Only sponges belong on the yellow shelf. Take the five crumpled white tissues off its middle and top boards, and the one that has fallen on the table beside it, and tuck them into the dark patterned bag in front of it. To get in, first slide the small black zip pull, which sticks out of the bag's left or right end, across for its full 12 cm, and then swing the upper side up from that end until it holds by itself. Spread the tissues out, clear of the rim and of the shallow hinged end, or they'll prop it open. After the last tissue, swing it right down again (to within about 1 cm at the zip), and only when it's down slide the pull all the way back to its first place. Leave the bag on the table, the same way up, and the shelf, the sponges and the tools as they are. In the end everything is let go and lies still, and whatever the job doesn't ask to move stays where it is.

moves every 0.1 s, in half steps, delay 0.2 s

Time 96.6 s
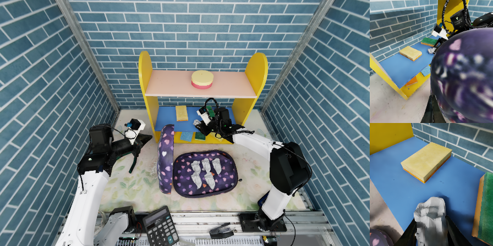C551 R519660379440556558571502571040 L463629336572535560565498424000

R508454498507500504500
R507452499509500505500
R507452499509500505500
R503454499509498505500
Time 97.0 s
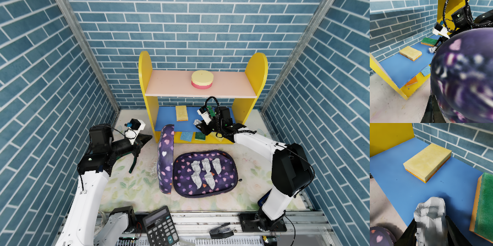C551 R519659379440556558571502571040 L463629336572535560565498424000

R500466500507498504500
R500484500
hold
R500506500
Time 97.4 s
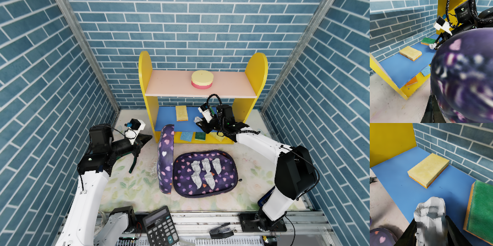C551 R519653379439552560570501571040 L463629336572535560565498424000

R502506501
R502506501
R502506501
R502506501
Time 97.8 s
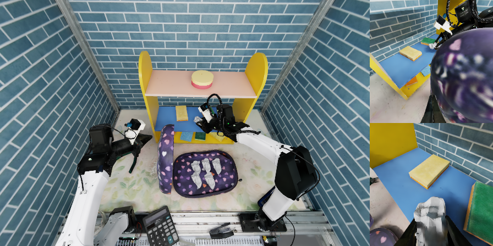C551 R519653378439552559570501571039 L463629336572535560565498424000

R502506501
R502506501
R502506501
R500506500
R500506500
R500506500
R500506500
R500504500
R500504500
R500504500
R509510475496506495500
R519516451491510491500
R528518426488516489500
R532504418488520489500
R529502411488522489500
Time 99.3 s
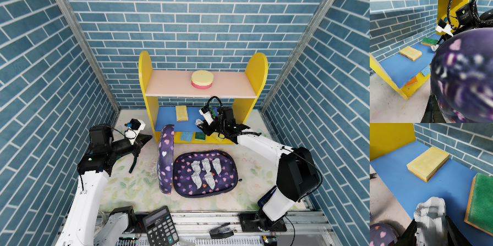C551 R523657374443557559572501569039 L463629336572535560565498424000

R523504440491518491500
R529520441488520489500
R534532436484522487500
R537540418481524485500
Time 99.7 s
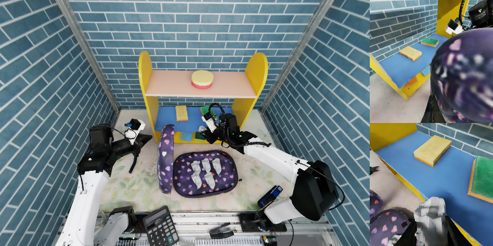C551 R526656363448560561576500565039 L463629336572535560565498424000

R528524438485520490500
R531522442485522490500
R535532437483524489500
R540544420481526485500
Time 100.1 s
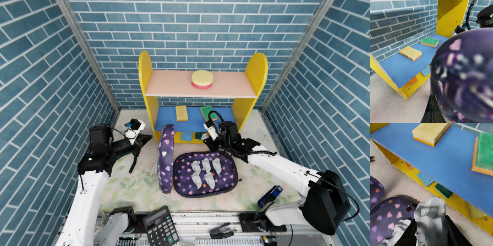C551 R529660353456567560581501559039 L463629336572535560565498424000

R534534436484520487500
R535534442486522488500
R539540439483524489500
R544552421480526487500
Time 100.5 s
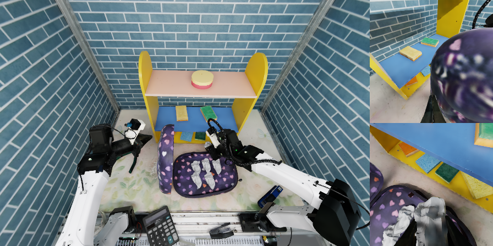C551 R533664343463573558585501552039 L463629336572535560565498424000

R536538440484520487500
R538536441486522488500
R542540438484524487500
R546552422481526485500
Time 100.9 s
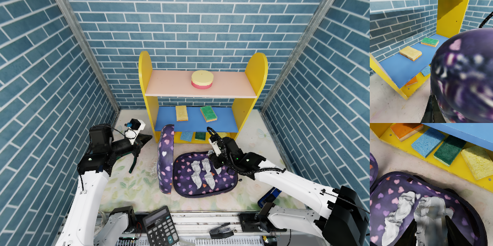C551 R536670333470578554589502546039 L463629336572535560565498424000

R540540442484522487500
R543542444484522487500
R545546440484524487500
R544550438484522487500
